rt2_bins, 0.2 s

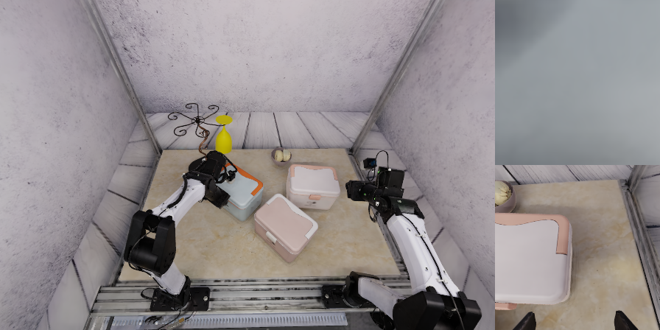R 329 -352 245, 76 -5 -65, -7 -100 0, 62. L 346 174 124, 27 -21 -94, -63 -77 -1, 43. Camera -121 75 900, 65 -2 -76, -2 -100 1

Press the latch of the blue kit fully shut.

0 128 128 128 128 128 128 81 129 127 128 115 112 128 145
